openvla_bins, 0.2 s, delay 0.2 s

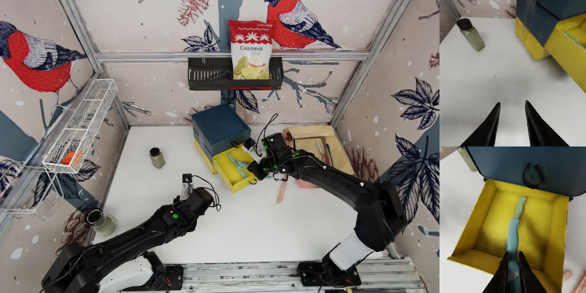R 126 84 871, -46 17 87, 70 -52 48, 18. L -110 192 823, -7 -16 98, 100 -5 6, 37. Camera 883, 1 -64 -77

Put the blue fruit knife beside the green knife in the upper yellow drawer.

128 128 129 127 128 128 0 128 128 128 128 128 128 102
